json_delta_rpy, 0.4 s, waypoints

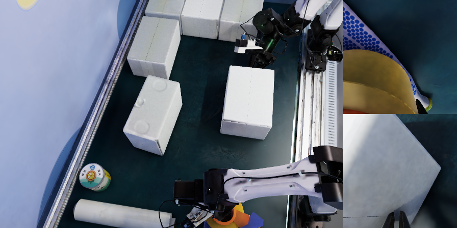R 237 -119 57, 32 81 -50, 48 -59 -65, 4. L 284 366 53, -2 -1 -100, 83 -56 -1, 34. Camera 304 477 896, 19 -40 -90, -96 -25 -10

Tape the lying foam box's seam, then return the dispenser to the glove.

{"right": {"position": {"x": 0.1, "y": -0.1, "z": 0.5}, "rotation": {"roll": 0.1, "pitch": -0.1, "yaw": 0.1}, "grip": 0.05}, "left": {"position": {"x": 1.4, "y": -24.8, "z": 74.6}, "rotation": {"roll": 4.3, "pitch": -8.2, "yaw": -2.2}, "grip": 0.21}}
